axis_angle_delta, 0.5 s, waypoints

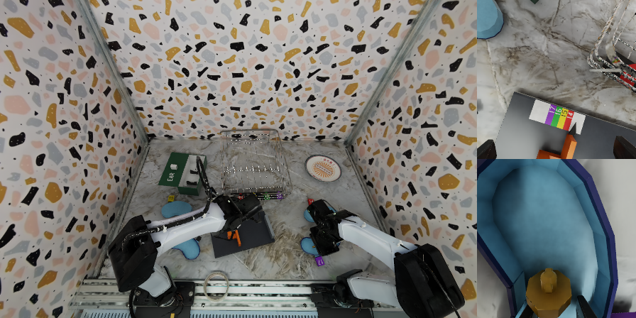R 161 -263 18, 1 -9 -100, -97 -26 1, 30. L 237 115 124, 49 20 -85, 57 -81 14, 91. Camera -110 67 870, 64 -1 -77, 1 -100 2

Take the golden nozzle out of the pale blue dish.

right position: 0.3 -0.1 0.0; rotation: 0.15 -0.55 -0.82 0.7; gripper: 3.0
left position: -8.2 12.2 -2.2; rotation: -0.22 0.58 0.79 30.7; gripper: 9.2
